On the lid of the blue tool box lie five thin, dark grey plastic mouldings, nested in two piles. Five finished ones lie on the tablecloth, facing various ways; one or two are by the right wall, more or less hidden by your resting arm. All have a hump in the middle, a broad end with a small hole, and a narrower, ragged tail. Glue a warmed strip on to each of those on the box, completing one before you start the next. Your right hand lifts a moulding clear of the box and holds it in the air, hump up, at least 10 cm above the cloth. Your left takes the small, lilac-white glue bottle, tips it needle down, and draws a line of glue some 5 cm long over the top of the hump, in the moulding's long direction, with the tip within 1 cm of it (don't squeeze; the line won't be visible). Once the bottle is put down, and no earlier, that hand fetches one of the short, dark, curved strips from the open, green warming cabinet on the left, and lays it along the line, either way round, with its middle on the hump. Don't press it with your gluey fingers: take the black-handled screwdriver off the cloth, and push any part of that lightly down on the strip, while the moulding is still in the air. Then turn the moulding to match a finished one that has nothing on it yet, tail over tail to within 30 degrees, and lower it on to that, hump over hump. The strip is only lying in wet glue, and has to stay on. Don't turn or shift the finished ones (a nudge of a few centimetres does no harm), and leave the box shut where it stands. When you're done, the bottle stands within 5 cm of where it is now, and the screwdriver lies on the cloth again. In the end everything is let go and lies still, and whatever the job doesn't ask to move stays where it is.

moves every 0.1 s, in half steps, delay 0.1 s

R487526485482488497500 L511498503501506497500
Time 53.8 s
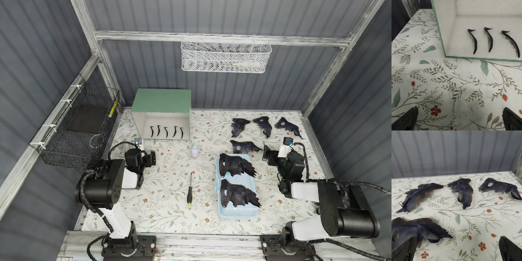C552 R597693374506529595600503493091 L435713378490549587599505509091

R472552471464474493500 L522496503503514497500
R455558445448452489500 L540494506504524494500
R444548425439438486500 L555492507506534494500
R441510422446428488500 L572490508508546493500
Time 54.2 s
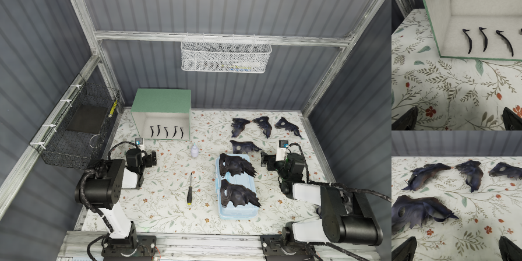C552 R594701368495545589600500505091 L437713378495549587600503504091

R437482422453424492500 L585486508510556493500
R442466418460424500471 L601482505515566493500
R443454413464426505471 L611478504518572492500
R443444413471430514485 L613474506521574493475
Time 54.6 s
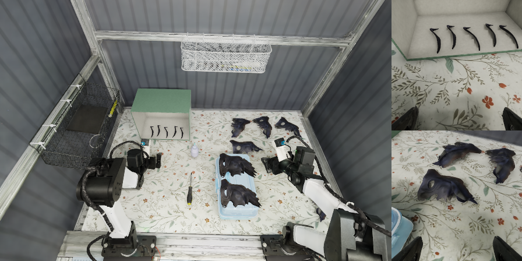C552 R588695360472562574593498537070 L447714378518549585598498480091

R441434414476432518500 L615470505523574493475
R443430415481438525500 L612464508527574491486
R444424419485442530500 L609464505529574491500
R446430423486446534500 L605468500528572489500
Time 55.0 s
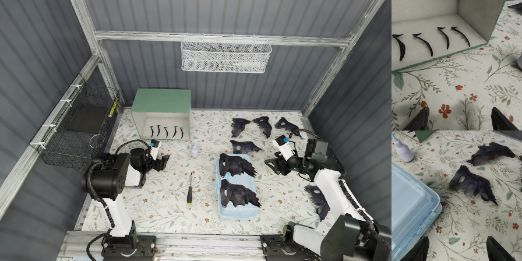C552 R584684352451565557579506561062 L462715377548544576586494450066

R446434425485450538500 L603470494528570489500
R445438427486454542500 L599472493527568487500
R444436430489458544500 L592476491525564488500
R445444446495462542500 L580478493523558486500
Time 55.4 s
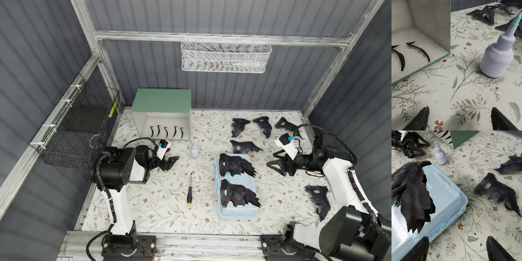C552 R579676345432560541562517577062 L476715377571535561567494426066

R450450462500464538500 L573482491521554487500
R453468473498470532500 L565484492520546489500
R455482479496476527500 L556486492520542489500
R452496494498484520500 L547486495518534492500
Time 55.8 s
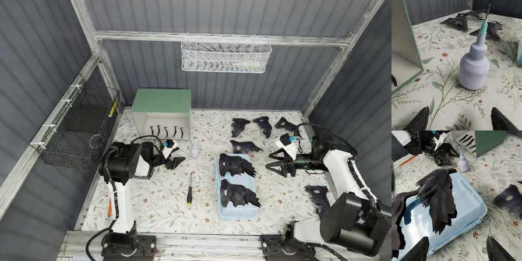C552 R574673342420552529546524585062 L486715377585527545548495413066

R452506509502492514500 L539488498517528493500
R456512501496496514500 L529488499513520496500
R462512487488498514500 L523490501511516496500
R474496485490500514500 L515490501510512497500
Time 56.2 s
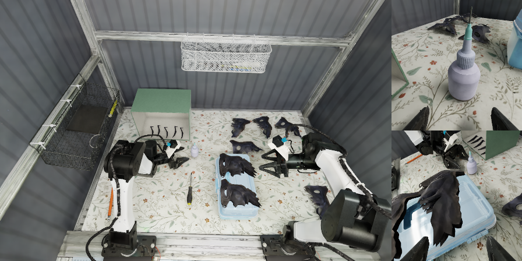C552 R568676342417550524540524589062 L490715377590523537539497408066

R482488485492500513500 L511492501508510498500
R487484485494502513500 L510492499508508498500
R487484485494500513500 L510490499508508498500
R487484485494500513500 L508490499508508498500
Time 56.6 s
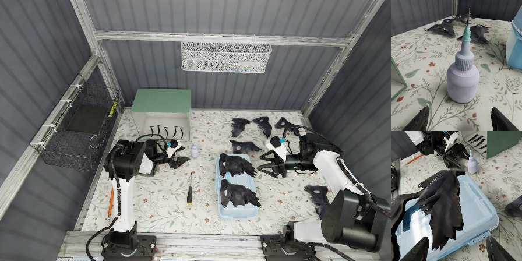C552 R567677342417550524540525588062 L491715378590523536538498407066

R487484485494500513500 L508492499508508498500
R489486485493500511500 L508492499506506498500
R491490486492500509500 L506494500504504501500
R493496490493498504500 L504496499
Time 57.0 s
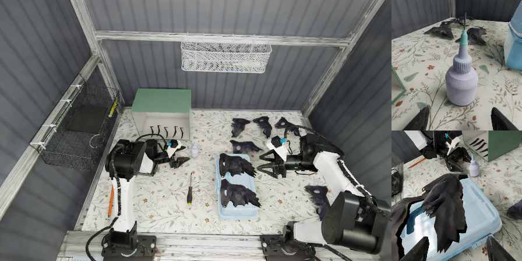C552 R566675341415547524540527588062 L492714378591521535536499407066

R496500495
hold
hold
R501502504
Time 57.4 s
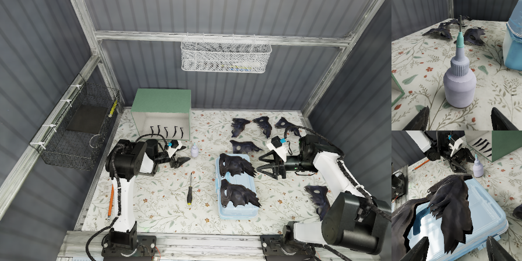C552 R565675340414546522539530587062 L492714377592521534534501406066

R501502504
R501502504
R501502504
R501500504
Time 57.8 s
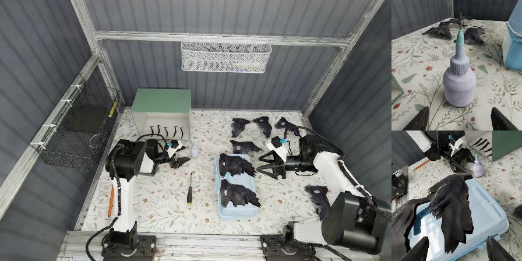C552 R565675340414546522539530587062 L492714377592521534534500406066

R501500504 L499496503
R503500503 L499496503
R503498503 L499496503
R503498503 L499496503
L499496503
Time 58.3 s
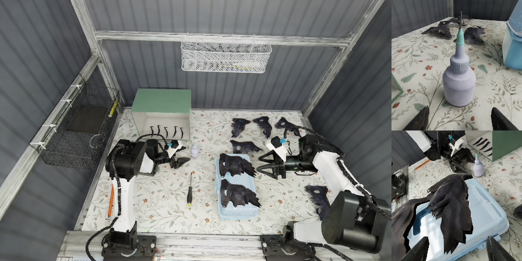C552 R565675340414546522538531587062 L492714377592522534534500406066

L499496503
L499496503
L499496503
R496504514506504500500 L504494507
R492506526513506502500 L509492510504498499500
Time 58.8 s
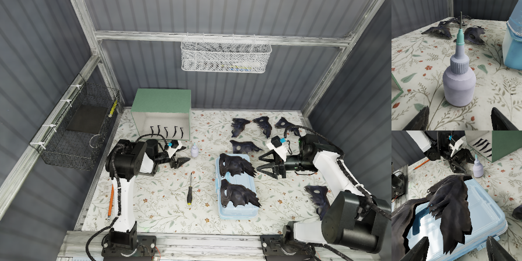C552 R565675340414546522538530588062 L492714377592521534534500406066

R481514525513506502500 L519494515
R471522516510504505500 L528496516501496497500
R471518507506504506500 L535502516
R475514506504504505500 L535510516
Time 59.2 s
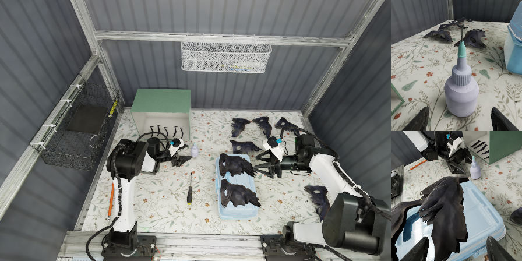C552 R563678343414545525539527588062 L495712379592520534534503406066

R476510504503504503500 L531520513496496499500
R475510502 L528530510494496500500
R477514495499502503500 L521534506492496501500
R480516490496500501500 L514532504492498501500
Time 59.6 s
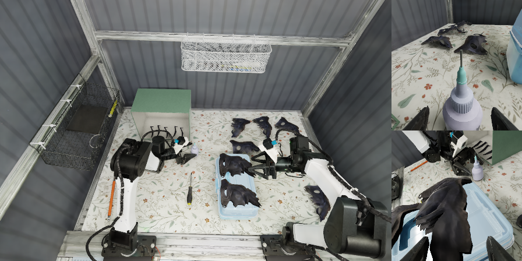C552 R559680343413543524539528588062 L500711381592519534533504406066

R489512493 L507530502492498501500
R494508496 L503528501494496500500
R499506498 L501532497492496501500
R499506498 L501532497492496501500
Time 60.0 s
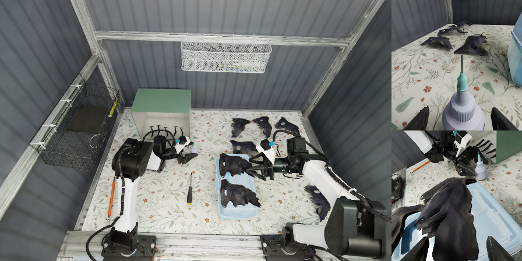C552 R557681342413543523538530587062 L502711382592519534533505406066

R499506498502502499495 L501532497492498501495
R499506498502502499495 L501526497492498501495
R499504498502502499493 L499514498496498499493
R500502500502502499493 L500502500500498500493
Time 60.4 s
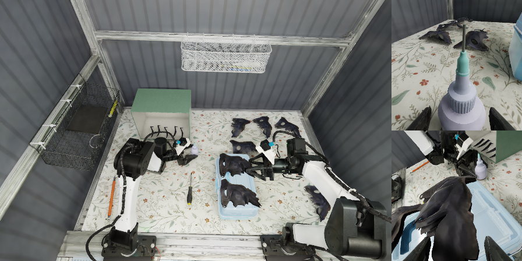C552 R557682342413543523538531587057 L502715381592520534534501406060

R500500500502500499493 L500498500502500499493
R500502500500500500493 L499502498500500500493
R500502500500500500493 L499502498500500500493
R499502498500500500493 L499502498498500501493
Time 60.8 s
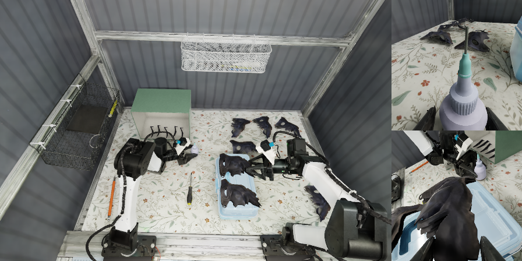C552 R557682342413543524539530587047 L502714382592520534535502406049

R499502498500500500493 L499504498498500501493
R499502498500500500495 L499504498498500501493
R499502498497500499495 L499504498498500501493
R499502498497500499506 L499504498498500501495
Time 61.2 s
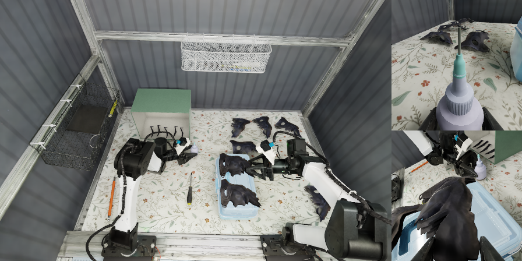C552 R557682342413543524539529587047 L502714382592520535535502406044

L499504498498500501495
R498492494494500500500 L499498496494500502506
R499482490487500500500 L498494494492500502500
R499460496489500499500 L498476494492500502500
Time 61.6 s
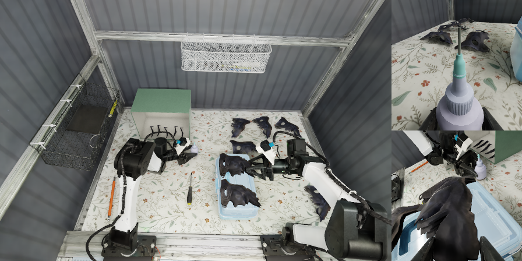C552 R557682341413543524539530587047 L502714382592520535535502406043

R500438506 L500456494492500502500
R501436516503500501500 L499446496498500501500
R502444520507500502500 L500438500506500498500
R501466510 L501448502508502498500
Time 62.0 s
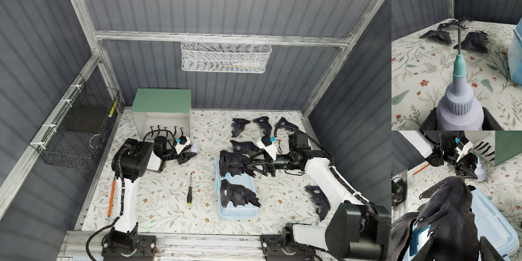C552 R557675343413544523539531587047 L502712381591522534535499406043

R500476506 L501460502
R500482506 L500466500
R500482506 L501464502
R500482506 L501464502506500498500
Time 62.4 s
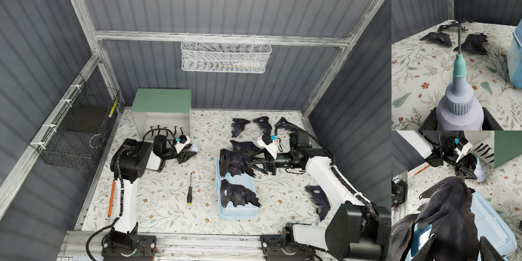C552 R557674343413544523539531587047 L502711381591522534535499406043

R500482506 L501462502508500498500
R500484506 L501466502508502498500
R501490504 L500478500
R500496500 L501494497
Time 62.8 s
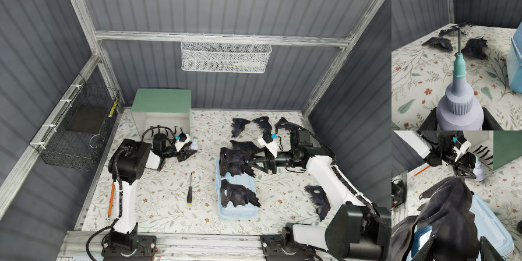C552 R557672344413544524539530587047 L502706382592520535535501406043

hold
hold
R499482498 L492494501494498500500
R499464496496500501500 L485486505489494497500
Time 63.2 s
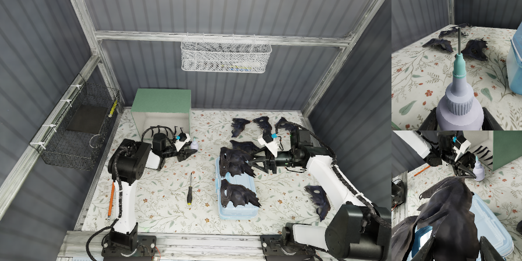C552 R557672344413544524539530587047 L502706382592520534535501406043

R497456505498508486500 L487486504491494499500
R498460513497516472500 L490490503495496497500
R485476524503526457500 L492500502
R479486534509534449500 L492504502
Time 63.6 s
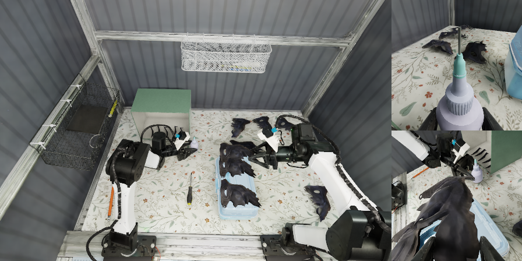C552 R555665345416549525542527586047 L502704381592520534535498407043

R472498536509538449500 L493504504
R471500541510544453500 L493502504
R470500545511550456500 L493502504
R470496545514556460500 L495504504
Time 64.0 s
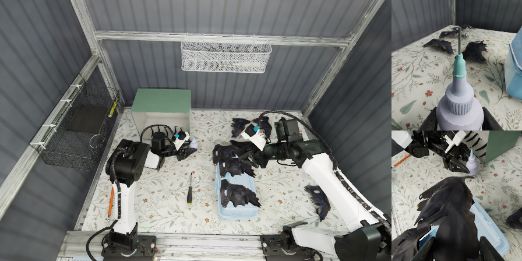C552 R546665345432567531554516583047 L501704382591520535536497407043

R462492550522562464500
R454492553527568466500
R440496549529564472500
R433494545533562479500
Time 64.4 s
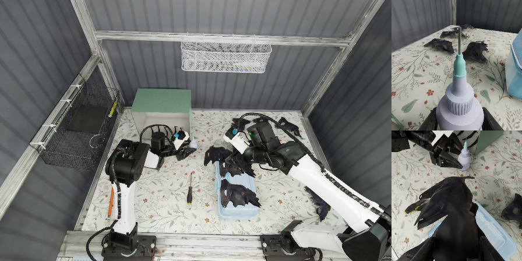C552 R534667344453578542568501573047 L501704382591520535537497407043

R436490542536554488500
R443488537536548495500
R453486536535544499500 L478500503468490500500
R455482536534540502500 L458498505438478497500
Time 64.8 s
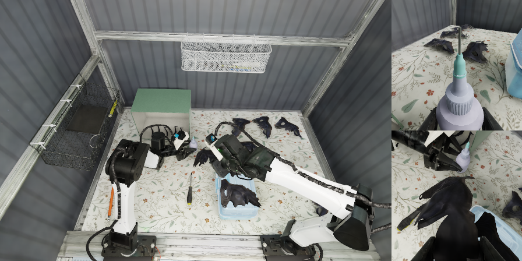C552 R522672342470579554577487562047 L500704382591521535537496407043

R460482534535536503500 L434466509419466490500
R464482533533532504500 L424432512415460485500
R469480533533532506500 L431414508419462482500
R469478533534532508500 L442412502422464481500
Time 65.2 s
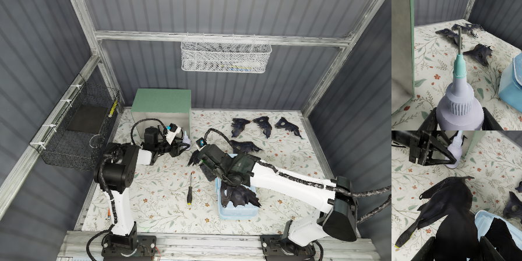C552 R515675342479576562582480553047 L490698383587529541549465420043

R467480534537532509500 L458420495422470479500
R466480532537532509500 L467426483419472476500
R464482531537530511500 L477434474414476473500
R463480529538530513500 L483436466409478473500
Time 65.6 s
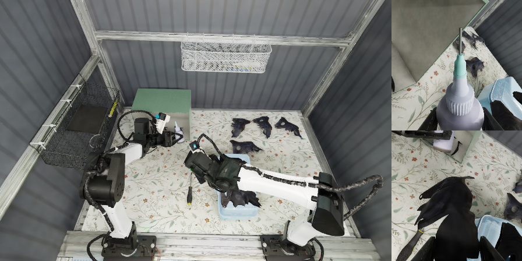C552 R509678343485570569586475544047 L483684383583535543555435447043

R463478529538530515500 L489438459409480471500
R461478527539530517500 L495436453408482469500
R462476527540530519500 L500440448407484467500
R464478526540530521500 L503442444407486467500
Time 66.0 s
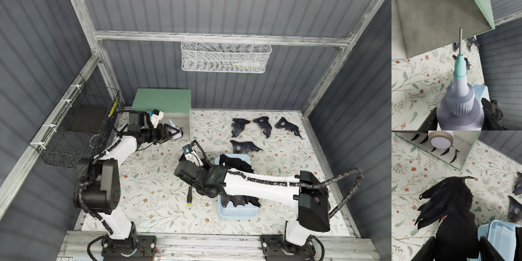C552 R502681344489563577590473535047 L480676380583541538549414485043

R464476526539530523500 L504444442404488468500
R464476524540530525500 L507444437402488469500
R465476522538530526500 L508444434397486468500
R467476521538530528500 L509452430391486468500
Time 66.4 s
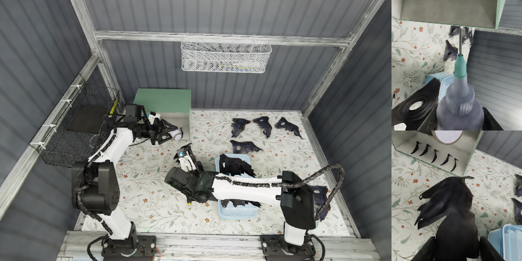C552 R496684344492555583593475526047 L480668375585544528537411526043

R468476519538530528500 L511456429387486469500
R470476518539530529500 L512456433383486470500
R469476516539528529500 L513464437379486472500
R471474516538528532500 L511470437378484474500
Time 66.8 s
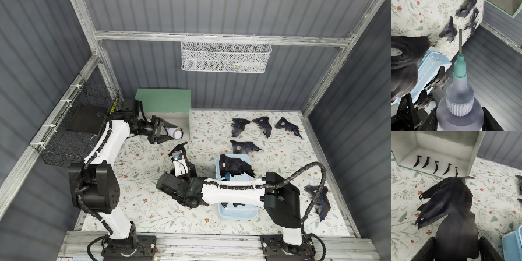C552 R489686345494546589597482516047 L481660368589543516523428566043

R473476513538528532500 L512472439379484476500
R473478513536530533500 L513468443381484477500
R477486507531526526500 L514468460395486481500
R480494504525522519500 L515472470407488484500
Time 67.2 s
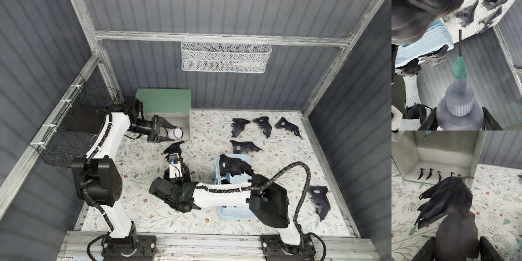C552 R483688346496537593599491508047 L482656363591541504512466593043

R495488504521518514500 L519478479422490485500
R502480506520516510500 L523484480431490487500
R509474508518514509500 L539490483454494488500
R511472507518514509500 L553492489473496488500
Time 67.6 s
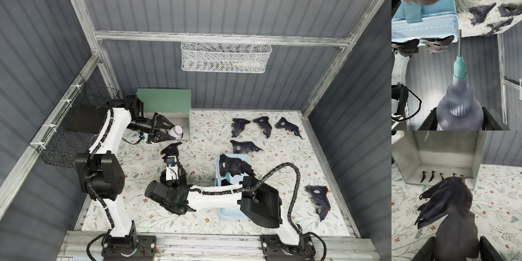C552 R480690346497534594600495506047 L482654362592539499505492600043

R510474505517514507500 L553494476477500488500
R513476506517514507500 L543488463478502490500
R512478505516512503500 L523476467482502491500
R509484503511510503500 L514478472484502490500
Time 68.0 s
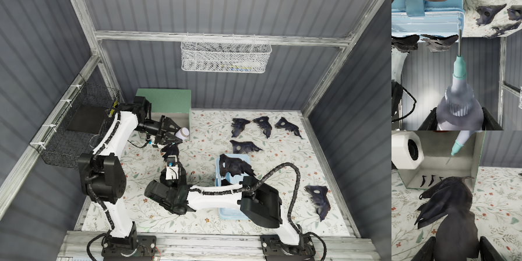C552 R480688346498531595600498503047 L489656361592538496504500600043

R509492501508508499500 L511482475487502492500
R506498500506504498500 L512482477487502492500
L511482475487502492500
L511482475487502492500
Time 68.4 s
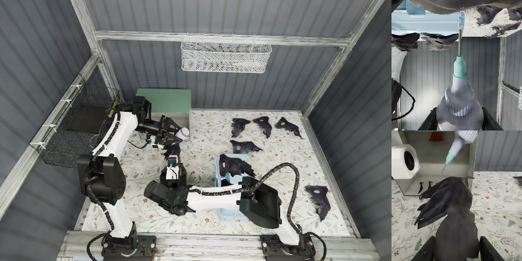C552 R481687347501526596600499499047 L489656361593538497503501600043

R502504499 L510484478489502493500
R502506499 L505488484490502495500
R502506499 L503496491492502496500
R502506499 L501500496
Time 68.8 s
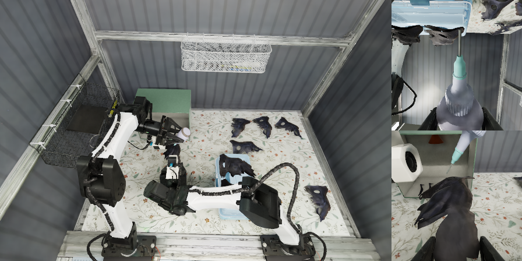C552 R481686347501526597600500499047 L490653358594534494504504600043

R502506499
R502506499
R502504499 L499504504
L499504504
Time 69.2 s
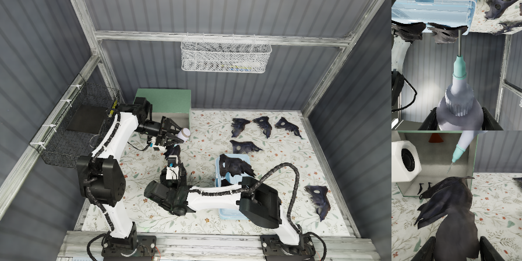C552 R481687347501526597600498499047 L490653357594533493504507600043

L499504504
L499502504
L499502504
L499502504
